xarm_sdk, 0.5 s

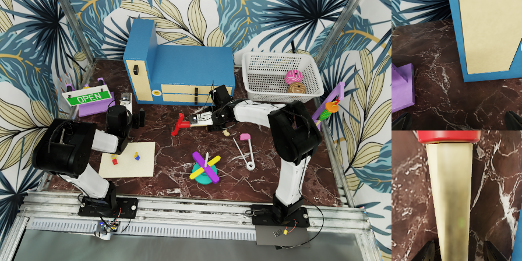R 367 -41 29, 31 37 -88, 90 18 40, 47. L 384 290 73, 91 7 -41, 2 -99 -14, 90. Camera -173 6 848, 52 0 -86, 4 -100 2
right.set_servo_cartesian([367.4, -40.9, 28.8, 155.6, -15.8, 108.3])
right.set_gripper_position(444)
left.set_servo_cartesian([384.1, 290.2, 73.0, -161.6, -64.5, -15.5])
left.set_gripper_position(850)

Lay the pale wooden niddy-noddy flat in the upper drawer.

right.set_servo_cartesian([365.1, -42.2, 26.0, 156.1, -15.7, 108.3])
right.set_gripper_position(397)
